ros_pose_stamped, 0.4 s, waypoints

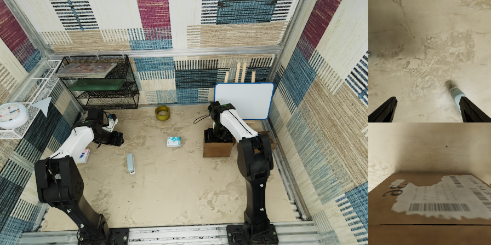R 395 -206 81, 0 0 -100, -2 -100 0, 80. L 415 314 110, 37 -9 -92, -20 -98 2, 77. Camera -108 -48 901, 62 1 -79, -2 -100 -3
right_pose: {position: {x: 0.3954, y: -0.2056, z: 0.0810}, orientation: {x: 1.000, y: -0.011, z: -0.002, w: 0.002}}
right_gripper: {position: 0.0802}
left_pose: {position: {x: 0.4147, y: 0.3144, z: 0.1104}, orientation: {x: 0.976, y: -0.095, z: 0.192, w: 0.029}}
left_gripper: {position: 0.0775}

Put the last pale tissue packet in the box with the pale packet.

right_pose: {position: {x: 0.3883, y: -0.2070, z: 0.1406}, orientation: {x: 1.000, y: -0.013, z: 0.008, w: 0.000}}
right_gripper: {position: 0.0806}
left_pose: {position: {x: 0.4464, y: 0.3617, z: 0.1075}, orientation: {x: 0.979, y: 0.010, z: 0.203, w: 0.000}}
left_gripper: {position: 0.0779}
